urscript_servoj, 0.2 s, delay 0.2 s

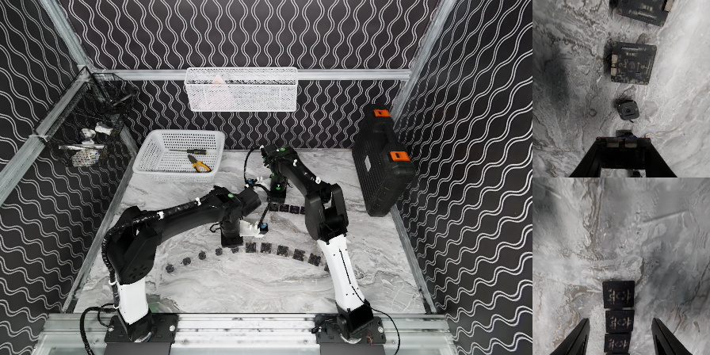R joints 25 138 125 -74 -5 -59, 430 -92 56, 0 9 -100, 100 -10 -1, 56. L joints -48 110 83 -63 -3 35, 250 54 71, 2 4 -100, -99 -14 -3, 37. Camera -125 -62 879, 63 0 -78, 0 -100 0
servoj([0.4405, 2.4113, 2.1795, -1.2860, -0.0795, -1.0381]) # right
rq_move(100) # right
servoj([-0.8292, 1.9232, 1.4464, -1.0957, -0.0477, 0.6196]) # left
rq_move(153) # left

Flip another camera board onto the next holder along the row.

servoj([0.4417, 2.4189, 2.1679, -1.2500, -0.0823, -1.0384]) # right
rq_move(99) # right
servoj([-0.8341, 1.9347, 1.4363, -1.0559, -0.0529, 0.6078]) # left
rq_move(168) # left
